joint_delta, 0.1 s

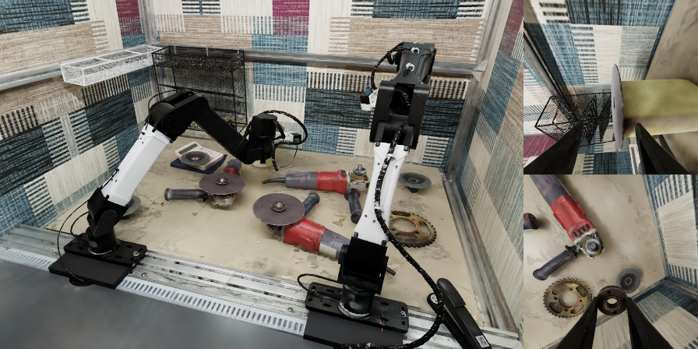R joints -8 127 140 -85 -12 -75, 478 -345 218, 31 15 -94, 89 -41 23, 38. L joints -37 134 87 40 -53 84, 549 50 150, 96 26 -9, -8 -2 -100, 68. Camera -531 -268 600, 84 26 -48, 29 -96 -1

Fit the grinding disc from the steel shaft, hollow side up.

R500500500500500500462 L500501501492500497517
